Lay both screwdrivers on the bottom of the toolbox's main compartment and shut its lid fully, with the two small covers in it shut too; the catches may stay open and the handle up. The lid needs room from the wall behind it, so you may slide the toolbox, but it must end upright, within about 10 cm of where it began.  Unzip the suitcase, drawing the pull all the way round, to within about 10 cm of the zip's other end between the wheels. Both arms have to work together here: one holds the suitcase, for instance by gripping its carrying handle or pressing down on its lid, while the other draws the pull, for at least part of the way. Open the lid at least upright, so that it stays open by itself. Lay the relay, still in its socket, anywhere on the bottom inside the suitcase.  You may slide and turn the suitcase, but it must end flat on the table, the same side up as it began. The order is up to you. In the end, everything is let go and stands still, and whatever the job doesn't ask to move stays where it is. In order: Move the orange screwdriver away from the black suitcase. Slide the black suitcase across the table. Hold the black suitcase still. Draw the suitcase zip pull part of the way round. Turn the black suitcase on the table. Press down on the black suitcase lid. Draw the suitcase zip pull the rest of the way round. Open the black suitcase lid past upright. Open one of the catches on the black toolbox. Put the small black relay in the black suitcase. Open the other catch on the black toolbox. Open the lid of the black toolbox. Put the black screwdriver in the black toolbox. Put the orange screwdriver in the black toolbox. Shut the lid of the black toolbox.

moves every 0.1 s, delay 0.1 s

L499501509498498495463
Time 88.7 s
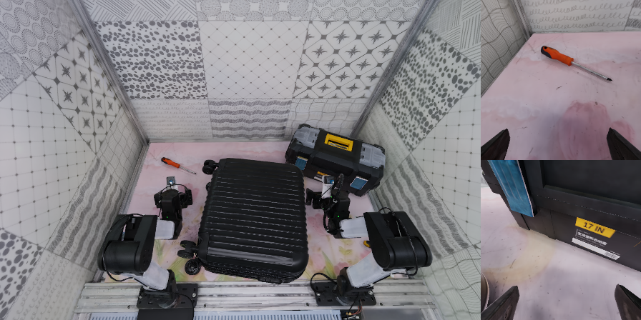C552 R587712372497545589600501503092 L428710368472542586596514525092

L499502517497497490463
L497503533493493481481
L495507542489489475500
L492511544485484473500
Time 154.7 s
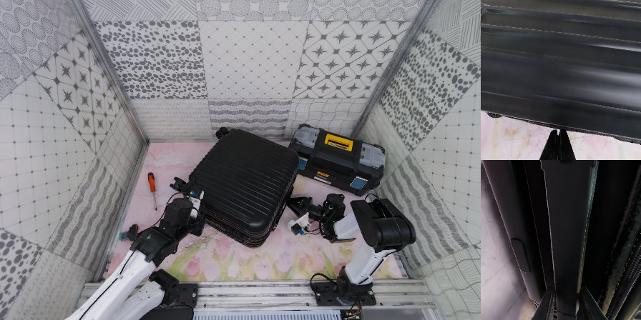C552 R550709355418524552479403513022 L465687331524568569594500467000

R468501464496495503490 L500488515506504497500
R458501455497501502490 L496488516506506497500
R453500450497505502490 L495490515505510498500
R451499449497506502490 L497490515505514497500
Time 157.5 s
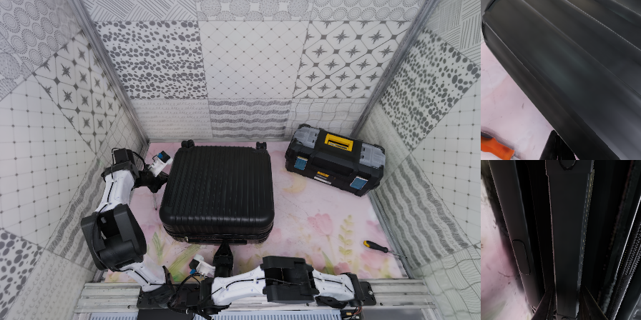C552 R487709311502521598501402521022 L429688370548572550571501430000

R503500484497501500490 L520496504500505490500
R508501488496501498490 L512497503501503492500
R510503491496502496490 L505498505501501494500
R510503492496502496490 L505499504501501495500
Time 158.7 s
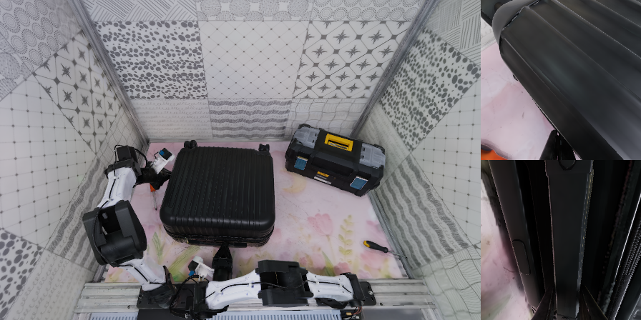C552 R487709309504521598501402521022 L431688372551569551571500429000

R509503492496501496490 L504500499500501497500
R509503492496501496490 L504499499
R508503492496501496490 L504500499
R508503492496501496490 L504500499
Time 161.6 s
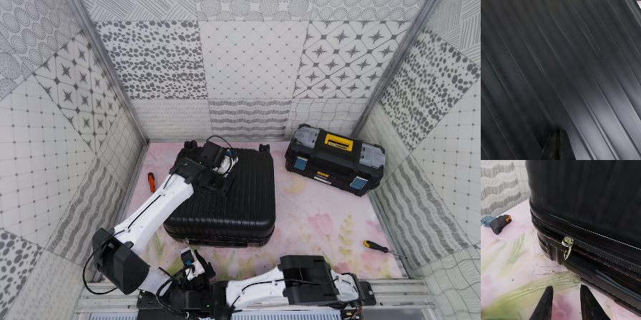C552 R458702300457534584588496547025 L490672350534586538584491446000

R496493511504501503500 L482505516509492505500
R498496511504501500500 L477516506502492510500
R499497511504501499500 L471526496495492514500
R500499510503501499500 L461546479483493521500
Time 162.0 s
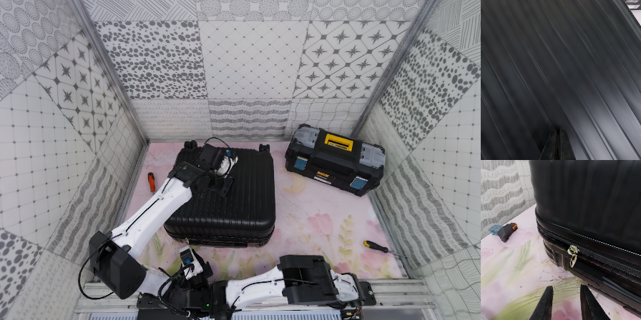C552 R456700301455531584588501547025 L490672351536583542583491446000

R501501507502501498500 L453565463473494528500
R502502503 L449573455468494530500
R502503500 L444582447463494534500
R502502500 L444577448464494533500
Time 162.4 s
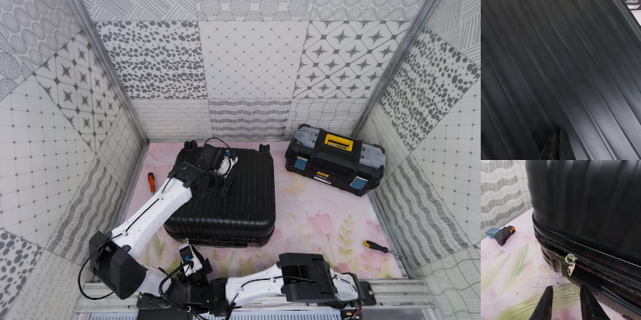C552 R456700303456530584588499547025 L490672351536583542584491446000

R502501500 L444574448465495532500
L444573448465495532500
L444574448465495532500
L444574448465495532500
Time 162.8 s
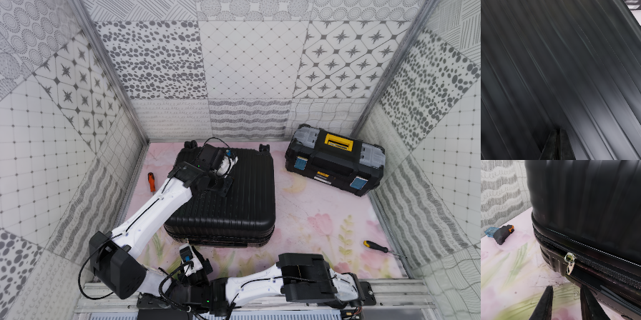C552 R456700303456530585588499547025 L490672351536583542584491446000

L444574448466495532500
L444574448466495533500
L444574448466495533500
R496508510500499500500 L444574448466495533500
R492515520499497499500 L444574448466495533500
R488512524499497500500 L444573448466495533500
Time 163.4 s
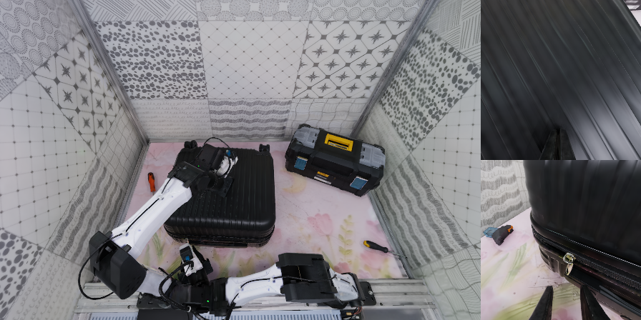C552 R456702305457530585589498546025 L490672351537583542584491446000

R484504522499496502500 L444574448466495533500
R482496514499495503500 L444574448466495533500
R483496515499496503500 L444573448466495533500
R489496510499499502500 L444573448466495532500
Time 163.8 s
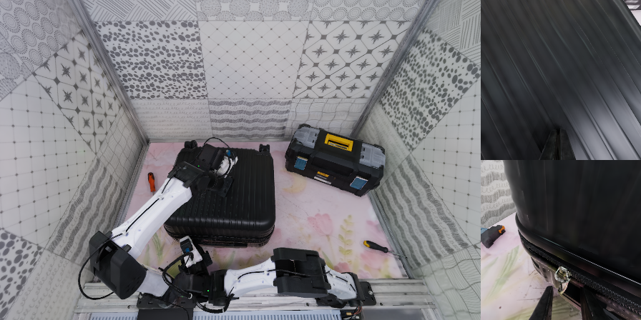C552 R454704310456530585588497547025 L490672351536583542584491446000

R496495506500501502500 L444573448466495532500
R498495506500502502495 L444574448466495533500
R499495506500502502495 L444573448466495533500
R498495506500501502490 L444573448466495532500
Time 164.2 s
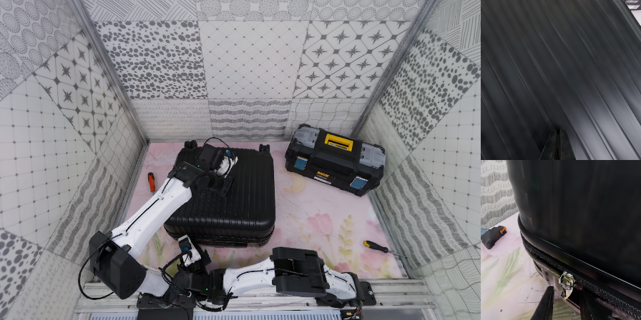C552 R454704311456530585588497547021 L490672351536583542584491446000

R498495505499501502490 L444574448466495532500
R497496505499501502491 L444573448466495532500
R497496504499501502493 L444574448466495533500
R498496504500501501495 L444574448466495533500
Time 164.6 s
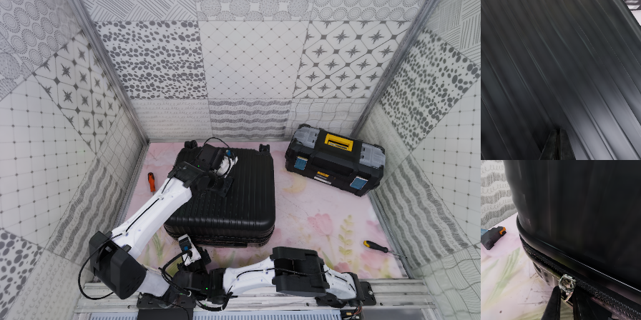C552 R453704311456530585588497547009 L490672351536583542584491446000

R499495504500501501495 L444573448466495532500
R499496504500501501495 L444574448466495533500
R499496504500501501495 L444574448466495533500
R499496504501501501505 L444574448466495533500
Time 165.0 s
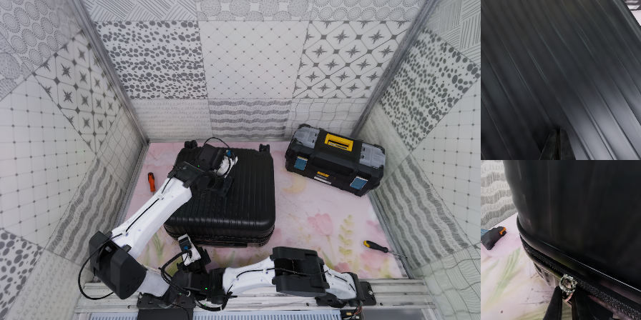C552 R453704311456531585589498546008 L490672351536583542584491446000

R499496504 L444574448466495533500
R499496504 L444574448465495532500
R499496504 L444574448466495533500
R499496504 L444574448466495533500
R499496504 L444573448466495533500
R499496504 L444574448466495533500
R499496504 L444574448466495533500
R510497501499500500500 L444574448466495533500
R521498498497500499500 L444573448466495533500
R535498497497500499500 L444574448466495533500
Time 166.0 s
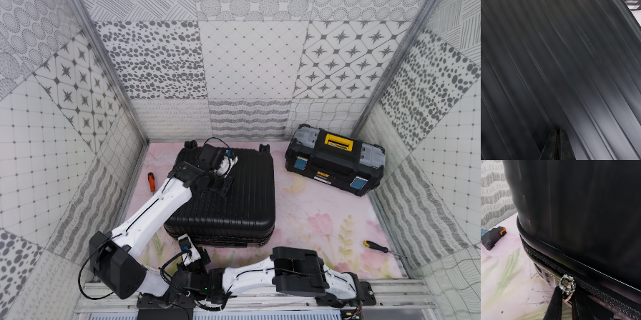C552 R453704311455531584588499547008 L490672351536583542584491446000

R548498496497501497500 L444574448466495533500
R554498496498502497500 L444573448466495533500
R555498497499503498500 L444573448466495533500
R556497497501504498500 L444574448466495533500
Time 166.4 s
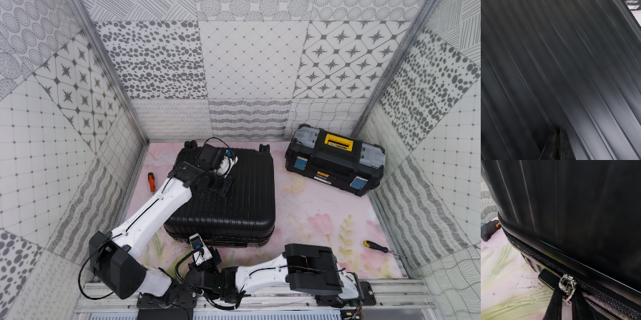C552 R464704310454535582587500549008 L490672351536583542584491446000

R557497498502504499500 L444573448466495533500
R557497498502504499500 L444573448466495533500
R557496498502504499500 L444573448466495533500
R557496498502504499500 L444573448466495533500
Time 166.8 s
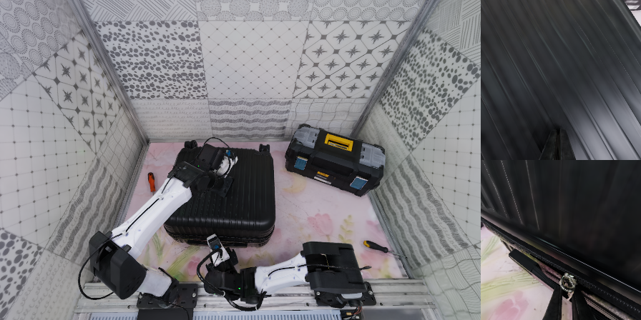C552 R480704309454537581587500550008 L490672351536583542584491446000

R557496498503504499500 L444573448466495533500
R558496498503505500500 L444574448466495533500
R557495498503505500500 L444574448466495533500
R554495498503505500500 L444574448466495533500
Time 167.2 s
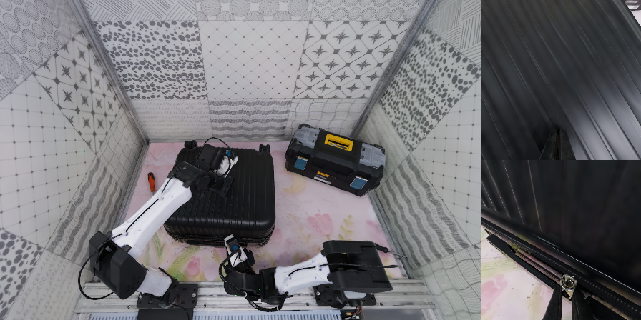C552 R494704308454538580587500550008 L490672351536583542584491446000

R552495498504505500500 L444574448466495533500
R539495499504505500500 L444573448466495533500
R527494500504505500500 L444573448466495533500
R518494501504505501500 L444574448466495533500
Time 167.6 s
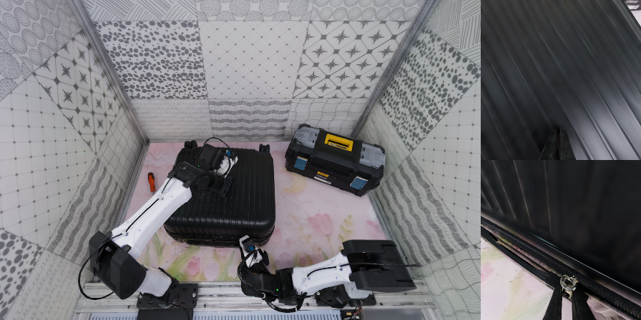C552 R503704308454538580587500550008 L490672351536583542584491446000

R516494501504505501500 L444574448466495533500
R516494501504505500500 L444574448466495533500
R516494501504505500500 L444574448466495533500
R514494502504505500500 L444574448466495533500
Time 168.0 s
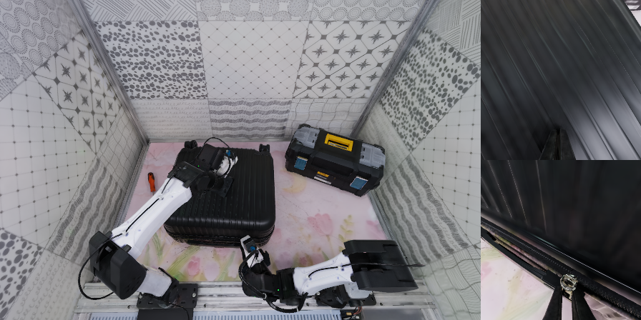C552 R504704308455538581587500549008 L490672351536583542584491446000

R510494503504504500500 L444574448466495533500
R506494503504503500500 L444574448466495533500
R503494502503502501500 L444574448466495533500
R501495502503501501500 L444574448465495533500
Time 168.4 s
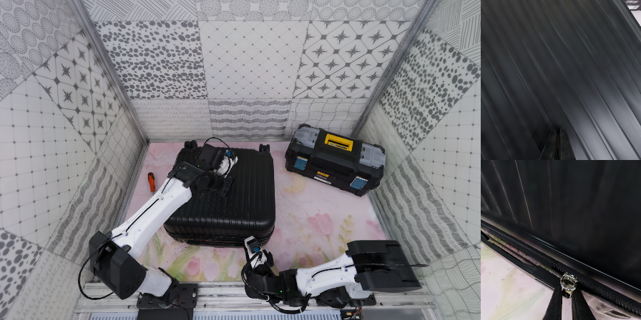C552 R507704308457537582588499547008 L490672351536583542584491446000

R499495502 L444574448466495533500
R499495501 L444574448466495533500
R498495501 L444574448465495533500
R498495501 L444574448465495533500
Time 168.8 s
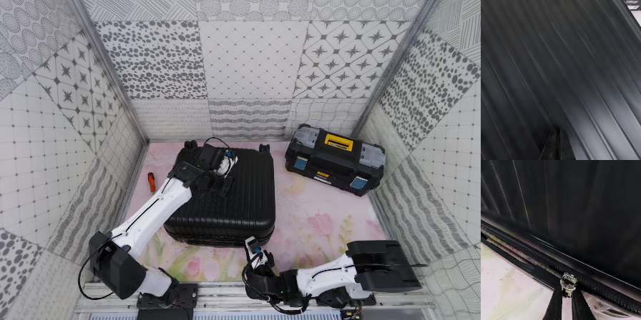C552 R507704308457536583588498547008 L490672351537583542584491446000

R508497500501502501500 L444574448466495533500
R518498498501504501500 L444574448465495533500
R525498498501506501500 L444574448465495533500
R527498500501508501500 L444574448465495533500
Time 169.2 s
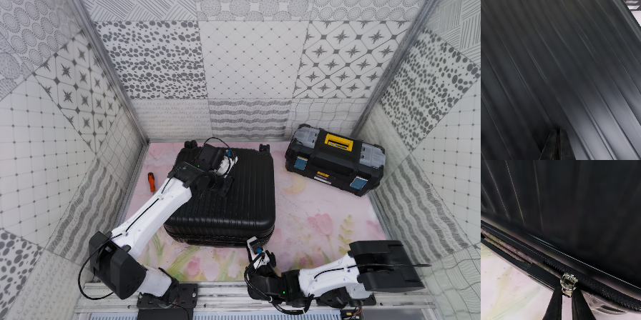C552 R510704308458536583589498546008 L490672351537583542584491446000

R525498500500504501500 L444574448465495533500
R523498501500500502500 L444574448466495533500
R522498502500495502500 L444574448466495533500
R517498502500491502500 L444574448465495533500
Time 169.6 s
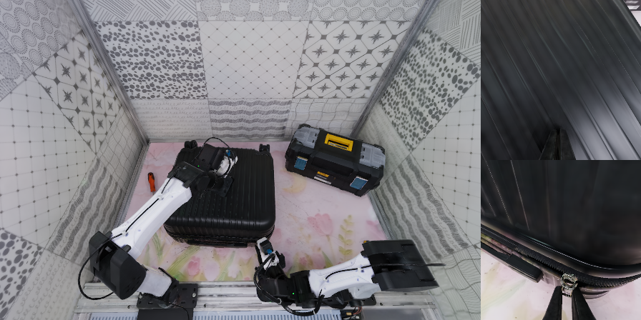C552 R520704308459535584590497544008 L490672351537583542584491446000

R513498503499490502500 L444574448465495533500
R510497504499489502500 L444574448466495533500
R507497504498490502500 L444574448465495533500
R506497505498490502500 L444574448465495533500
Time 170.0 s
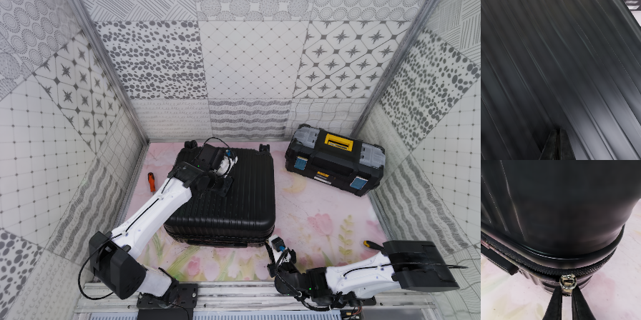C552 R527704311455535582587496549008 L490672351537583542584490446000

R505497506498490502500 L444574448466495533500
R505498507498491502500 L444574449466495533500
R503498509498491502500 L443574449466495534500
R502498511498491502500 L442574450467495534500
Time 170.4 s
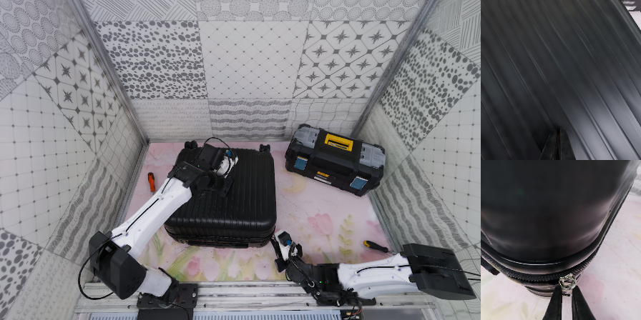C552 R532704315451536580584496554008 L491672351538583541583488446000

R500498512497489502500 L441574450467495535500
R498498511497488502500 L442574450467495535500
R496498508497487502500 L441574450467495535500
R494498506497486501500 L441574450467495535500
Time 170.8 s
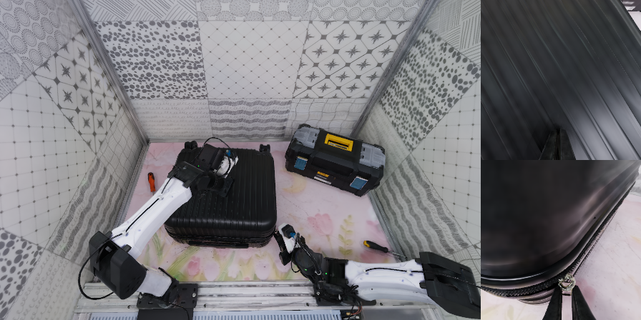C552 R535704320447538576581497558008 L491672351538583540583488445000

R493498504497486501500 L441574450467495535500
R492498503497485501500 L441574450467495535500
R491498503497485501500 L440574450467495535500
R491498504497485501500 L440574450467494535500
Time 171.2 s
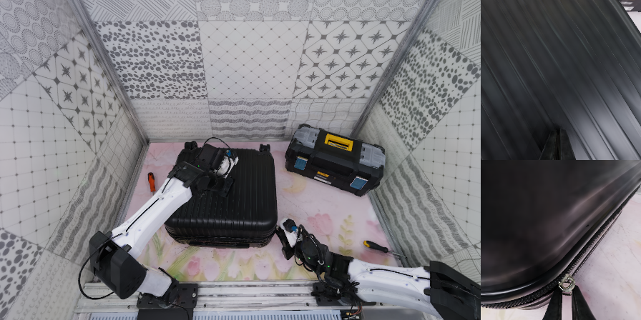C552 R536704323442539572577497564008 L491672351539583540583487445000

R490498508497486502500 L440574450467494536500
R490498512498488502500 L439574451467494536500
R489498508498490502500 L439574451468494536500
R489498501498492503500 L439574451468494536500
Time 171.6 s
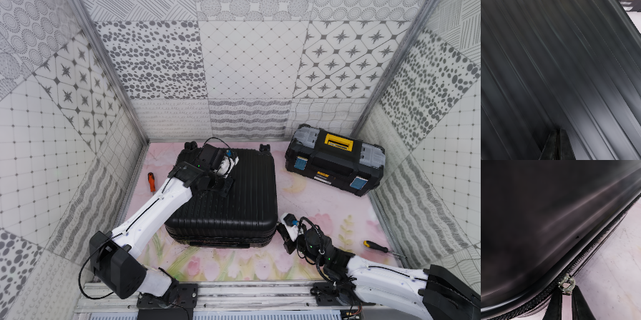C552 R536704328439540568574497568008 L492672350539583540583487445000

R488498496497492503500 L439574451468495536500
R488498496497492503500 L439574451468495536500
R488498496497492503500 L439574451468494536500
R488498496497492503500 L439574451468494536500
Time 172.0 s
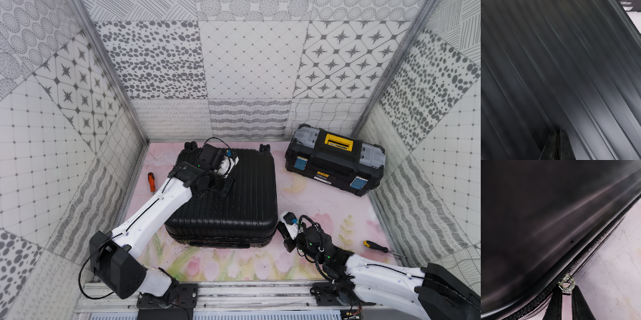C552 R536704328439540568573496568008 L492672350539583540583487445000

R488498495497493503500 L439574451468494536500
R488498493497493503500 L439574451468495536500
R489498492497493503500 L439574451468495536500
R489498492498493503500 L439574451468494536500
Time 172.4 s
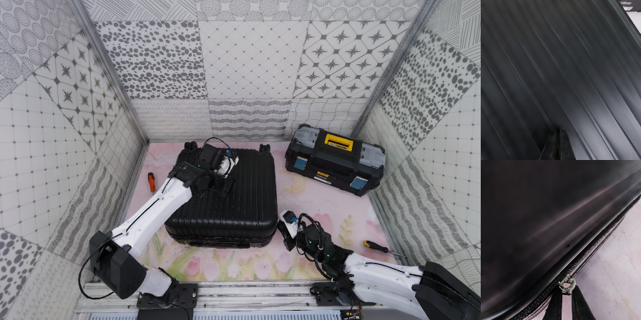C552 R536704329439541568574496568008 L492672350539583540583487445000

R489498492498493503500 L439574451468494536500
R490498492498494503500 L439574451468494536500
R491498501498492503500 L439574451468495536500
R492498509498490503500 L439574451468495536500
R491497518498487503500 L439574451468494536500
R491495521499484503500 L439574451468494536500
R491498523500482503500 L439574451468494536500
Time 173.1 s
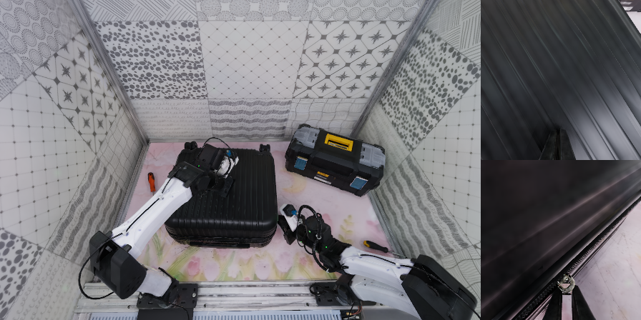C552 R537704337436542564571499571008 L492672350539583540583487445000

R491498526500481503500 L439574451468495536500
R491498529501482502500 L439574451468495536500
R492497529501482502500 L439573451468494536500
R492498529501486502500 L439574451468494536500
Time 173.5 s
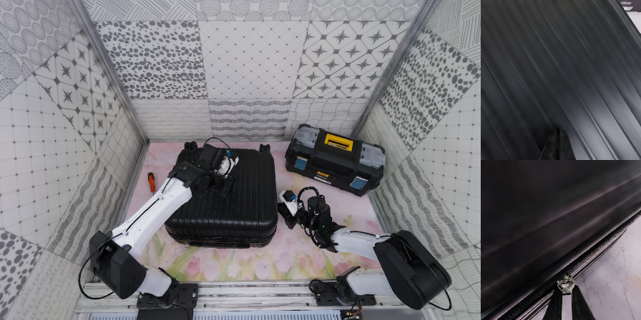C552 R537704350429542557562500578008 L492672350539583540583487445000

R492498530500488502500 L439574451468494536500
R493498531500491503500 L439574451468495536500
R494498533501493503500 L439573451468495536500
R495498534502495505500 L439574451468494536500
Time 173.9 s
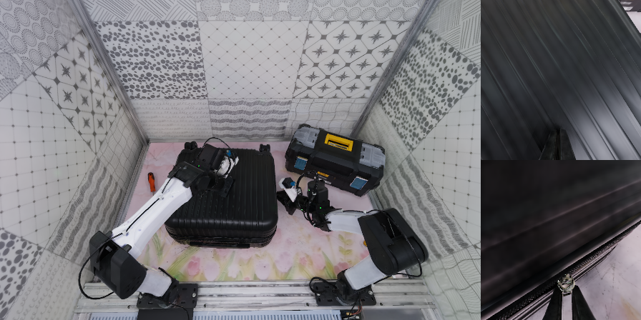C552 R537704364426541553558500581008 L492672350539583540583487445000

R495498535503495507500 L439574451468494536500
R495498535505497509500 L439573451468494536500
R495498535507499511500 L439574451468495536500
R495497529507497512500 L439574451468494536500
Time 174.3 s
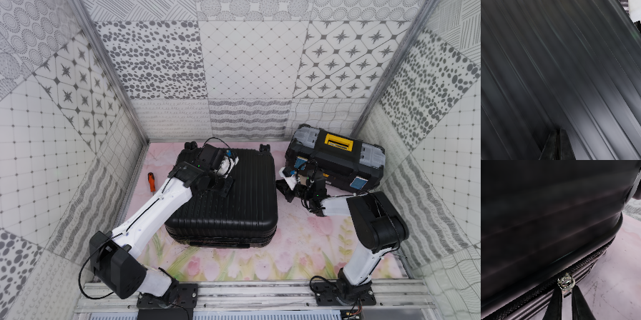C552 R538704377423533554557500582008 L492672350539583540583487445000

R495497524506495511500 L439574451468494536500
R493497518504490510500 L439573451468494536500
R492497515503485508500 L439574451468495536500
R490497513503482508500 L439574451468495536500
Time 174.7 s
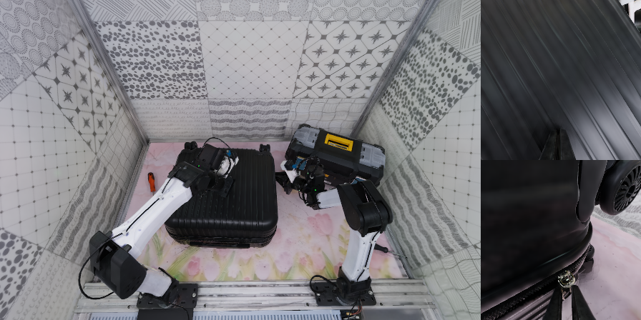C552 R538704386419524554555500583008 L492672350539583540583487445000

R487498510502479508500 L439574451468494536500
R485498507502479508500 L439573451468494536500
R484498505502479509500 L439574451468494536500
R484498503501481509500 L439574451468495536500
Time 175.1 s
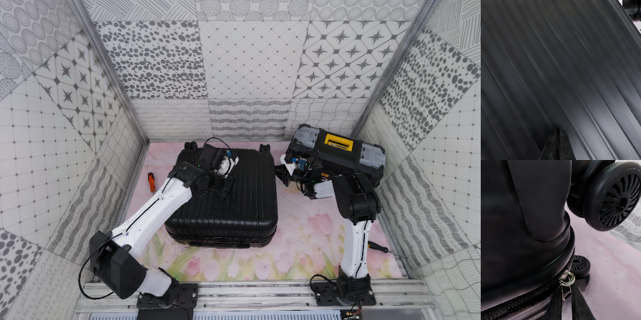C552 R535704395410515541541500591008 L492672350539583540583487445000

R483498502501483509500 L439574451468495536500
R488498496500487507500 L439574451468494536500
R491498491500491504500 L439574451468494536500
R494498489499493503500 L439574451468494536500
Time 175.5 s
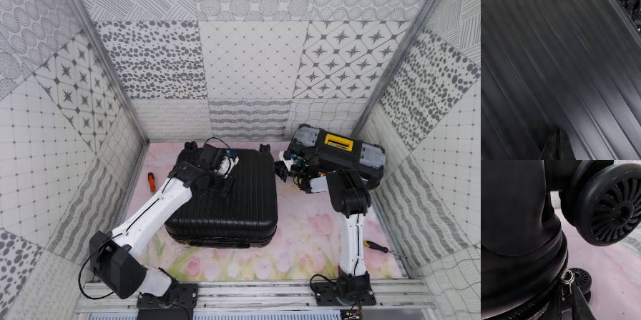C552 R532704398406509533533500594008 L492672350539583540583487445000

R494498489499494502500 L439574451468495536500
R494498489499494502500 L439574451468495536500
R494498489499494502500 L439574451468494536500
R494498489499494502500 L439574451468494536500
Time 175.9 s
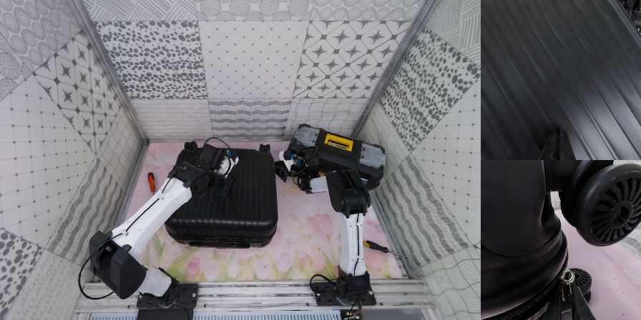C552 R532704398406509533533500594008 L492672350539583540583487445000

R495498490499494502500 L439574451468494536500
R496498490499495501500 L439574451468495536500
R497498491499495501500 L439574451468494536500
R496499491499495501500 L439574451468494536500
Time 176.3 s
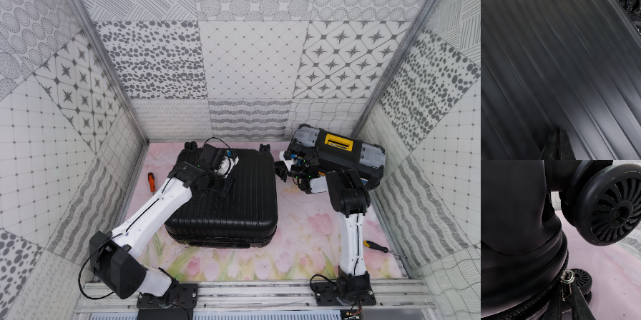C552 R532704398406508532532500595008 L492672350539583540583487445000

R496499492499495501500 L439574451468494536500
R496499492499496501500 L439574451468494536500
R496499493499496501500 L439574451468495536500
R495499493499497501500 L439574451468494536500
